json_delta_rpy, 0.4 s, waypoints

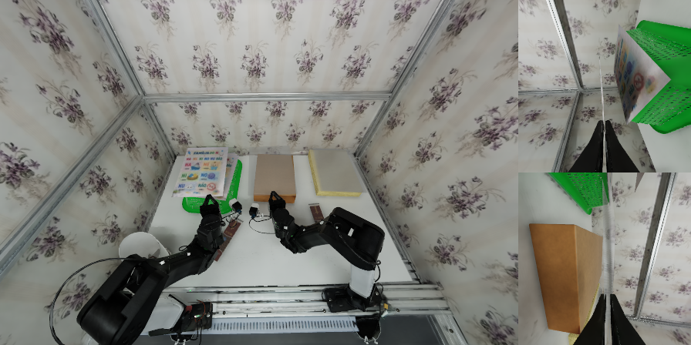R 392 -62 122, 100 4 -9, 9 4 100, 8. L 365 203 179, 98 19 -5, -6 0 -100, 2. Camera -40 43 786, 65 -6 -76, -10 -99 0

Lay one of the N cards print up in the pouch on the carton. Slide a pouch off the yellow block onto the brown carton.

{"right": {"position": {"x": 2.6, "y": -10.7, "z": -14.3}, "rotation": {"roll": 1.5, "pitch": -1.3, "yaw": -3.9}, "grip": 0.00}, "left": {"position": {"x": 0.0, "y": 0.0, "z": 0.3}, "rotation": {"roll": 0.1, "pitch": 0.0, "yaw": 0.0}, "grip": 0.00}}
